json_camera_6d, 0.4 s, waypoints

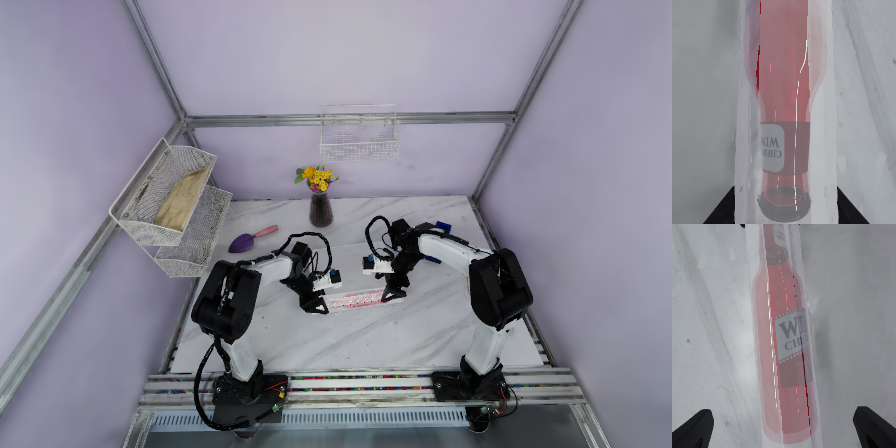R 147 202 883, -47 72 51, -6 -60 80, 92. L -40 263 899, 56 66 50, 14 52 -84, 52. Camera 888, -1 -65 -76
{"right": {"position": [0.147, 0.202, 0.883], "rotation": [-0.882, -0.342, -0.326, -0.063, -0.598, 0.799], "gripper": 0.092}, "left": {"position": [-0.040, 0.263, 0.899], "rotation": [0.815, -0.545, -0.198, 0.140, 0.517, -0.845], "gripper": 0.052}}

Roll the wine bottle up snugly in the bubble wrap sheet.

{"right": {"position": [0.162, 0.204, 0.855], "rotation": [-0.859, -0.297, -0.417, -0.005, -0.810, 0.587], "gripper": 0.093}, "left": {"position": [-0.032, 0.260, 0.891], "rotation": [0.843, -0.504, -0.190, 0.012, 0.370, -0.929], "gripper": 0.041}}
